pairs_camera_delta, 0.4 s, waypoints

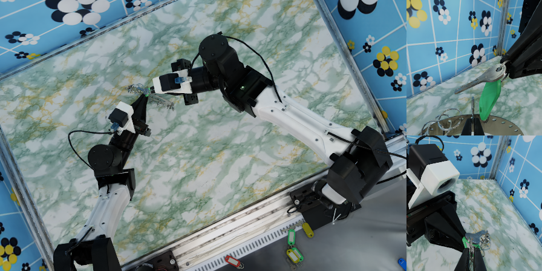R -111 -110 608, -95 15 27, -19 -97 -13, 3. L -155 -98 664, 42 -91 6, 91 42 -4, 2. Camera 815, 0 -4 -100

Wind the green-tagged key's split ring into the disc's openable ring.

R: position x=+11 y=+8 z=-16 rotation rx=+1.5 ry=-1.3 rz=-0.1 grip=-3 | L: position x=+1 y=+0 z=+2 rotation rx=-0.2 ry=+0.4 rz=+0.9 grip=-2
